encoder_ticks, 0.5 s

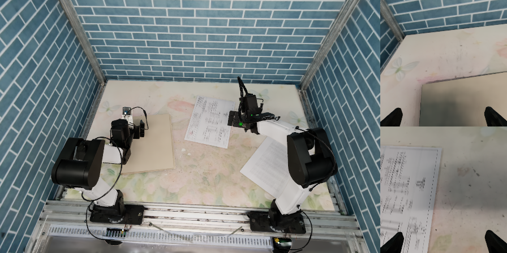R joints 19 99 60 -13 10 20, 422 -192 97, 63 3 -78, -5 -99 -8, 92. L joints -2 89 21 45 -9 5, 386 315 100, 92 13 -38, 8 -99 -15, 92. Camera -181 3 906, 56 4 -82, 5 -100 -1
2261,3169,2726,1901,2159,2273,92,2025,3059,2291,2558,1943,2107,92

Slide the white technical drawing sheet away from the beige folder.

2385,3477,3185,1444,2148,2487,92,2025,3059,2291,2558,1943,2107,92
